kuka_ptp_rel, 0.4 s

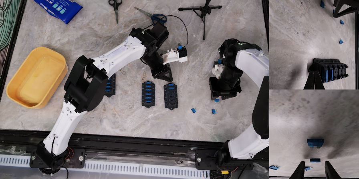R joints 0 104 61 -65 0 -1, 233 -303 20, -29 0 -96, 1 -100 0, 33. L joints -41 143 118 -57 44 28, 304 -117 36, -37 -59 -72, -84 -11 53, 0. Camera -2 -5 845, 31 3 -95, 1 -100 -3

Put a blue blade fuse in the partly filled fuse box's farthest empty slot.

R: PTP_REL {A1 0.02, A2 -0.01, A3 0.07, A4 -0.04, A5 0.00, A6 0.02}
R: GRIP(33.9)
L: PTP_REL {A1 0.00, A2 0.90, A3 0.04, A4 0.04, A5 0.12, A6 0.02}
